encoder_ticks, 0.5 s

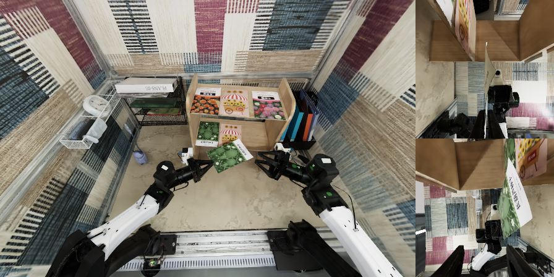R joints 6 43 35 5 -53 90, 243 -146 316, 51 86 -5, -8 -1 -100, 49. L joints -30 64 28 35 36 -89, 256 46 266, 41 -91 -1, 0 -1 100, 2. Camera -41 58 799, 63 -1 -78, -3 -100 -1
2122,2541,2446,2110,1440,3076,49,1709,2772,2371,2449,2455,1039,2

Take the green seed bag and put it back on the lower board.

2111,2634,2371,2324,1176,3076,48,1888,2744,2392,2370,2887,1068,0
